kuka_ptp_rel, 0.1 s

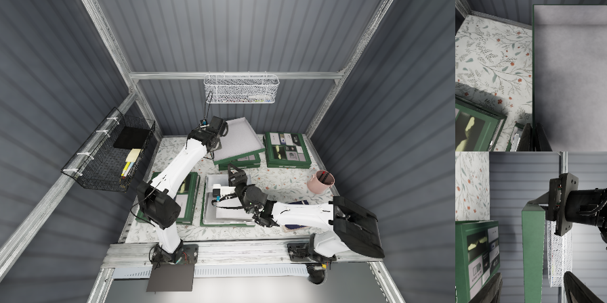R joints 64 94 46 50 40 -92, 291 52 249, 91 41 0, 0 0 100, 61. L joints -28 106 110 -62 -27 -38, 436 163 254, 61 19 -77, 30 -95 0, 2. Camera -46 68 798, 63 0 -78, -1 -100 -1

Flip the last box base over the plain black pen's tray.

R: PTP_REL {A1 -1.01, A2 1.44, A3 1.77, A4 -0.55, A5 -1.20, A6 0.14}
R: GRIP(61.6)
L: PTP_REL {A1 -0.03, A2 0.07, A3 0.13, A4 -0.08, A5 -0.03, A6 -0.03}
L: GRIP(0.0)
